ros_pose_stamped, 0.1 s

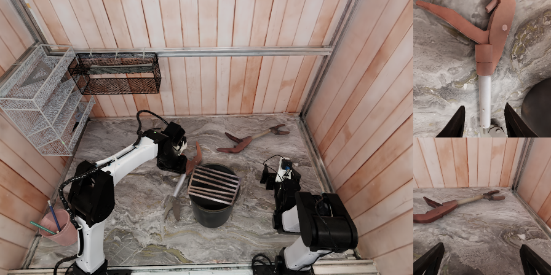R 358 -343 102, 97 -14 -19, -14 -99 1, 93. L 373 56 83, 13 -19 -97, -36 -92 13, 47. Camera -120 -57 884, 64 -1 -77, -2 -100 -1
right_pose: {position: {x: 0.3580, y: -0.3433, z: 0.1016}, orientation: {x: 0.768, y: -0.053, z: 0.636, w: 0.049}}
right_gripper: {position: 0.0926}
left_pose: {position: {x: 0.3734, y: 0.0564, z: 0.0832}, orientation: {x: 0.977, y: -0.179, z: 0.083, w: 0.082}}
left_gripper: {position: 0.0465}

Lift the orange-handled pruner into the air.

left_pose: {position: {x: 0.3678, y: 0.0573, z: 0.0806}, orientation: {x: 0.979, y: -0.176, z: 0.065, w: 0.079}}
left_gripper: {position: 0.0459}
